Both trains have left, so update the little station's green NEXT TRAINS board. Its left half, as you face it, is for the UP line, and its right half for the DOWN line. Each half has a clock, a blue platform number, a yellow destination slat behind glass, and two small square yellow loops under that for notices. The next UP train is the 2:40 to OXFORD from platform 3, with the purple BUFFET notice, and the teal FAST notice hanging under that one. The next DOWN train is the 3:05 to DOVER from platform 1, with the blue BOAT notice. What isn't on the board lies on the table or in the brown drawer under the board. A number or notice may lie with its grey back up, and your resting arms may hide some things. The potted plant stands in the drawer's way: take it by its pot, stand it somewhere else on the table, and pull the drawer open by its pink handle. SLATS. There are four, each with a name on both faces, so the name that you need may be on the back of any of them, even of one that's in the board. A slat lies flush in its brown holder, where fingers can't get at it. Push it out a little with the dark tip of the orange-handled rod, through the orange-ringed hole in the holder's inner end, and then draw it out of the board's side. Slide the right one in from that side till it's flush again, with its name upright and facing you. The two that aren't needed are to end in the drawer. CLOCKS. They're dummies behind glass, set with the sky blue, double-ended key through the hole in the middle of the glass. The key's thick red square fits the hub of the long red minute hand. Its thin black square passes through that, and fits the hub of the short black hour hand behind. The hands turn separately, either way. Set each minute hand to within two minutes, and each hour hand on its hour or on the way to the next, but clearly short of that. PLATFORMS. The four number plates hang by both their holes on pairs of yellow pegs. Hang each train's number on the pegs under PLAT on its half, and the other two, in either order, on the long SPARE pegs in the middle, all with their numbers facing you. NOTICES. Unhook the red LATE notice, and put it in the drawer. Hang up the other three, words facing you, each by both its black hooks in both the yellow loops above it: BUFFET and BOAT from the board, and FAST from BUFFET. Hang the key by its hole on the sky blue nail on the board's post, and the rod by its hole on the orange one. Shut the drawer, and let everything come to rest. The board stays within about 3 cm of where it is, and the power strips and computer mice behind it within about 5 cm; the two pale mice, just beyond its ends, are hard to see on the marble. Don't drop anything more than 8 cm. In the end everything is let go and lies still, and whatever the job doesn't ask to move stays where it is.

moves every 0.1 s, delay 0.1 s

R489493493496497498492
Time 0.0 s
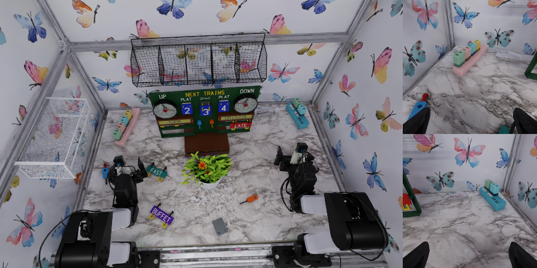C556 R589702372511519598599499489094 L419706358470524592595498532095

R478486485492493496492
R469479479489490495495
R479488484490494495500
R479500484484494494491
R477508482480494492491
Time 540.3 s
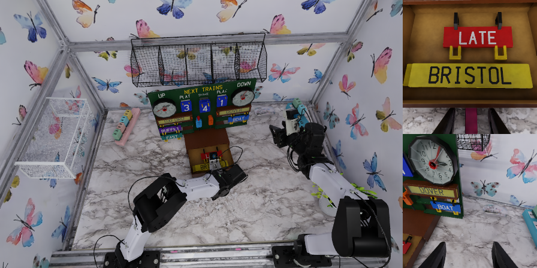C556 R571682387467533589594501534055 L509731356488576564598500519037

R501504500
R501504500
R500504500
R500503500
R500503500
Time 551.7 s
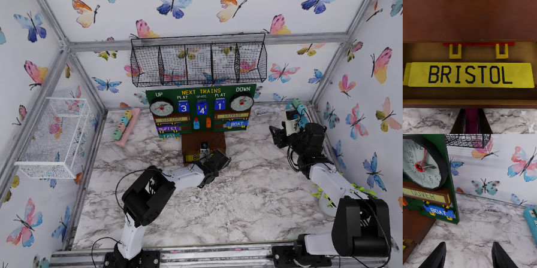C556 R572683387467534588594501534055 L499731368495579561600500508012

L503500534505501500490
L503500531505501500490
L503500528505501500490
L503500527505501500490
L503500527505501500490
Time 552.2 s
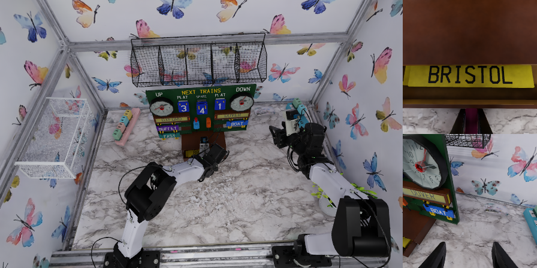C556 R572683387467534588594501534055 L499731374495579561600500508012

L503500528505501500490
L503500528505501500490
L503500524505501500490
L504500521505501500490
L504500519505501500490
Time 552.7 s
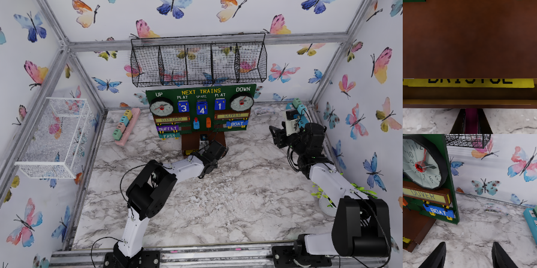C556 R572683387467534588594501534055 L498731377495579561600500508012

L504500519505501500490
L504500519505501500490
L504500519505501500490
L504500516505501500490
L504500512505501500490
L504501509505500500490
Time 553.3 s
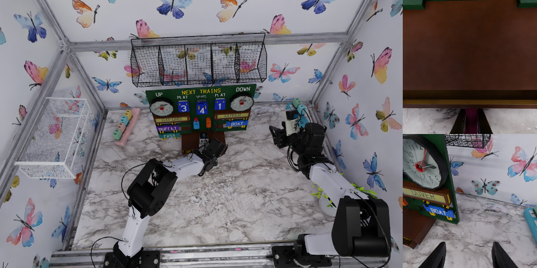C556 R572683387467534588594501534055 L498731380495579561600500508012

L504500507504500500490
L504500505503500500490
L504501502
L504501500
L502500500
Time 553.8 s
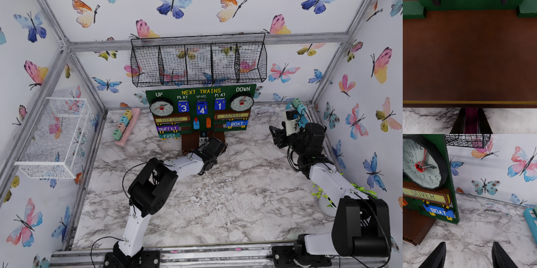C556 R572683387467534588594501534055 L498731382495577564600500508012

hold
hold
L501501498
L501501498
L501500498
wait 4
L503500499500501500490
L506500499
L506500499
L506500498
L506500498
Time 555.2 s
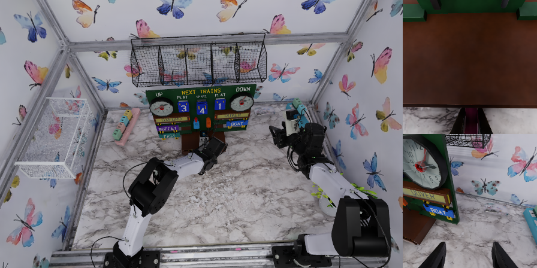C556 R572683387467534588594501534055 L498731383494576564600501508012

L506500498
L506500498
L506500498
L506500498
L506500498
L506500498
L506500498
L505500498
L506500498
L506500498
L506500498500502499519
L506500498500502499519
L505500498500502499516
L498499500
L497499501
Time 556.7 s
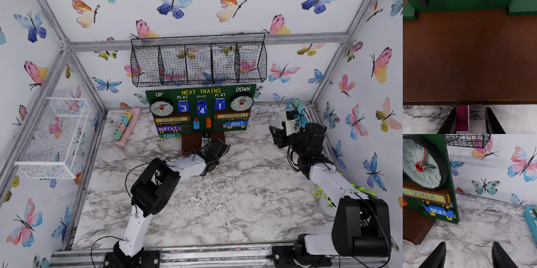C556 R572683387467534588594501534055 L500731382494576565600502506030

L497499501
L498499500
L500487490
L500476481
L487463476500500497500
L474452474501499496500
L462452481503498495500
L456460489504498495500
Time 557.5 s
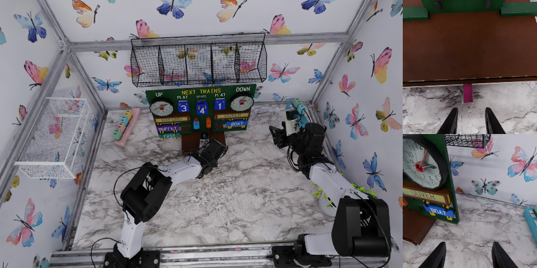C556 R572683387467534588594501534055 L498723376500576565600497503030

L450473495504499496500
L462484498503499498500
L467481498505501498500
L468476498508502497500
L461472496509503496500
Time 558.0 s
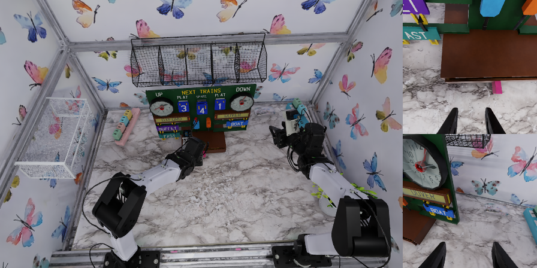C556 R572683387467534588594501534055 L484714373504574567600492504030

L466473501508501497500
L469472502510502497500
L469475499510503498500
L461476495511503499500
L467477499510502500500
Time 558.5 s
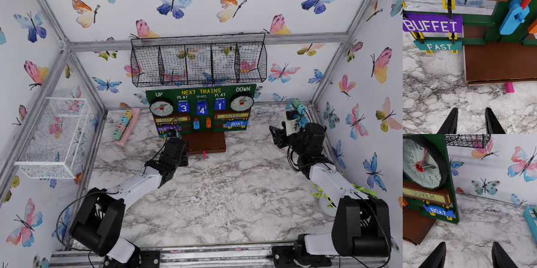C556 R572683387467534588594501534055 L470707371509568573599487501030

L470474500512503500500
L469475499512504501500
L461475496513503502500
L469477497511502502500
L472475498513503503500
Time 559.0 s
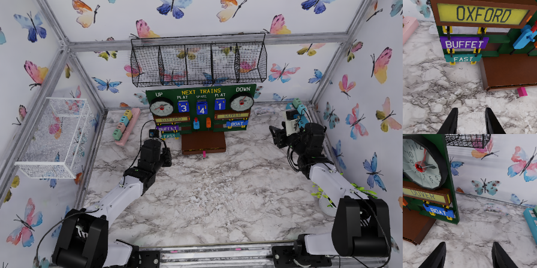C556 R572683387467534588594501534055 L456699370510558581599487498030

L470475497513504504500
L463476496514503504500
L470477497513502504500
L478478497512503504500
L482481497510503505500
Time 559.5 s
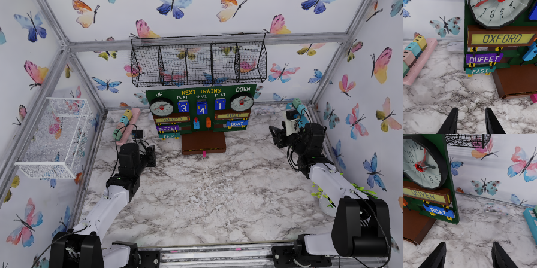C556 R572683387467534588594501534055 L443691369509547588599491494030

L480483497510502505500
L482485497509501504500
L486487497508502503500
L488489497507501503500
L490489497506501503500
